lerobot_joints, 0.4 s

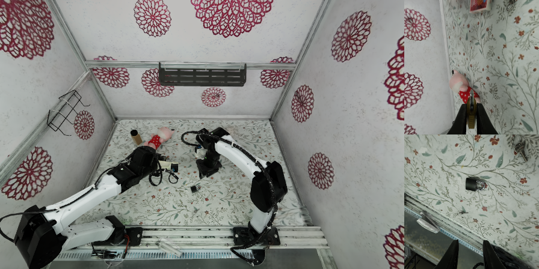R joints 36 101 90 -83 -19 10, 221 -74 164, -20 23 -95, 40 -87 -30, 29. L joints -36 66 45 -18 -10 71, 297 123 184, 72 -31 -62, -63 9 -77, 11. Camera -135 -57 878, 65 -1 -76, 0 -100 1
{"right_j1.pos": 36.4, "right_j2.pos": 101.4, "right_j3.pos": 90.2, "right_j4.pos": -82.7, "right_j5.pos": -19.4, "right_j6.pos": 10.3, "right_grip.pos": 31, "left_j1.pos": -36.2, "left_j2.pos": 66.5, "left_j3.pos": 44.8, "left_j4.pos": -18.5, "left_j5.pos": -10.0, "left_j6.pos": 71.4, "left_grip.pos": 12}

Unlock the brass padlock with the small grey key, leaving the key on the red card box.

{"right_j1.pos": 38.4, "right_j2.pos": 94.8, "right_j3.pos": 82.1, "right_j4.pos": -76.4, "right_j5.pos": -15.4, "right_j6.pos": -10.2, "right_grip.pos": 30, "left_j1.pos": -29.0, "left_j2.pos": 74.9, "left_j3.pos": 58.1, "left_j4.pos": -37.6, "left_j5.pos": 7.7, "left_j6.pos": 59.8, "left_grip.pos": 0}
